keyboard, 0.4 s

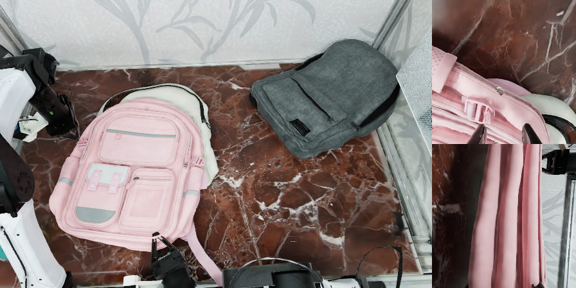R -147 725 141, -47 13 87, -7 -99 11, 40. L -402 684 423, 2 100 3, -42 -2 91, 30. Camera 789, -2 87 48, 100 2 0

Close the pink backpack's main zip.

R> x40
